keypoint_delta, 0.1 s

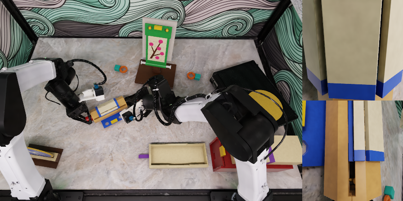R -82 669 351, -80 51 30, -31 -79 53, 24. L -233 676 274, 43 83 -36, 42 -54 -73, 24. Camera 708, 1 88 47, 100 -1 0

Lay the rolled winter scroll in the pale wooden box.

R500500500493481513507519487 L499498502494513520515487485
